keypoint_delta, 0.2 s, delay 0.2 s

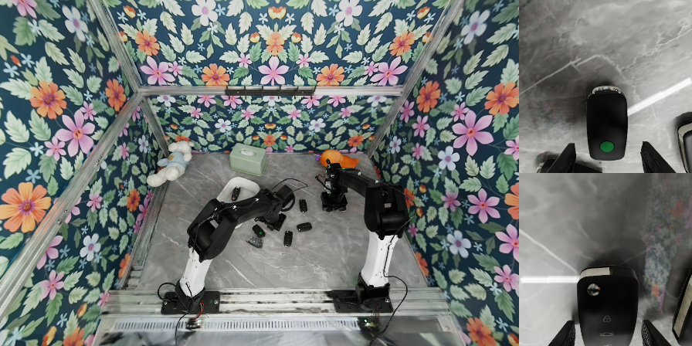R 332 880 502, 0 100 -2, 100 0 2, 50. L 60 861 415, 8 99 15, 86 0 -51, 55. Camera 896, 0 78 63, 100 0 0

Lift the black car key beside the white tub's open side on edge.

R500500500496500500505500500 L499518500504501495497501501
